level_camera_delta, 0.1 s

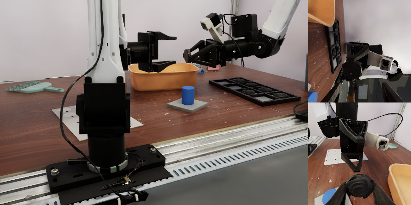R 106 134 829, -96 12 -26, -27 -7 96, 38. L 47 113 806, 87 1 50, 0 -100 3, 60. Camera 266, 0 32 95, 100 0 0

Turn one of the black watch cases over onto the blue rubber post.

R491475498509495513493 L502498501501501500499
